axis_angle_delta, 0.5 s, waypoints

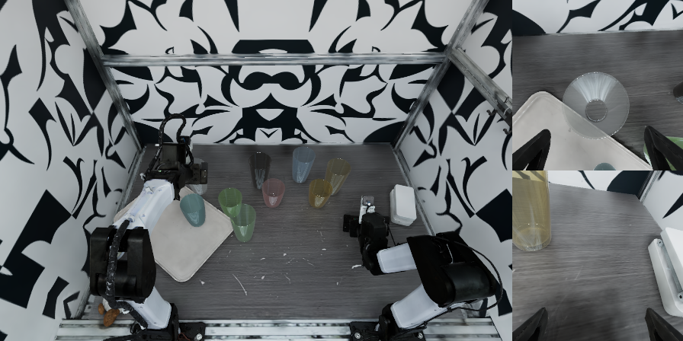R 361 -319 49, 86 -25 -45, -17 -96 22, 90. L 466 282 171, 71 -3 -70, -5 -100 0, 90. Camera -118 66 894, 63 -1 -78, 0 -100 0

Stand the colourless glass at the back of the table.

right position: 0.0 0.0 0.0
left position: 3.4 -0.1 -5.9; rotation: 0.17 0.92 -0.36 0.7; gripper: 9.0
